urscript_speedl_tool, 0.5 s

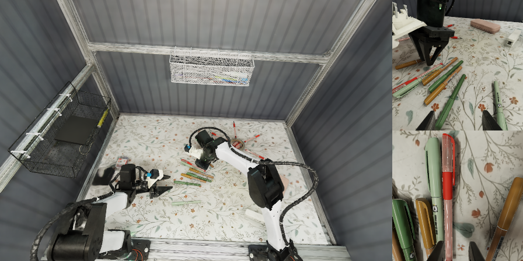R 42 831 453, -26 95 16, 47 -2 88, 26. L -108 774 325, 93 25 26, 27 0 -96, 50. Camera 871, 2 77 63, 100 -2 0

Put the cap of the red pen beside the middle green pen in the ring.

speedl(in_tool([-0.016, -0.010, 0.040, 0.04, -0.08, 0.01]), a=5) # right
rq_move(185) # right
speedl(in_tool([0.000, 0.000, 0.000, 0.00, 0.00, 0.00]), a=5) # left
rq_move(120) # left
